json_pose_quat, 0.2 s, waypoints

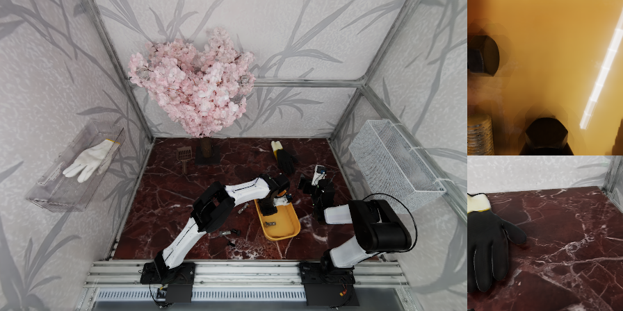R 385 -326 103, 93 -17 -34, -17 -99 2, 92. L 252 -100 22, 0 -12 -99, -98 -21 2, 13. Camera -115 61 880, 63 -1 -77, 0 -100 1
{"right": {"position": [0.385, -0.326, 0.103], "rotation": [0.057, 0.815, -0.063, 0.573], "gripper": 0.092}, "left": {"position": [0.252, -0.100, 0.022], "rotation": [0.047, 0.778, -0.625, 0.038], "gripper": 0.013}}

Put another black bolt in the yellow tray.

{"left": {"position": [0.256, -0.108, 0.023], "rotation": [0.049, 0.772, -0.632, 0.052], "gripper": 0.000}}
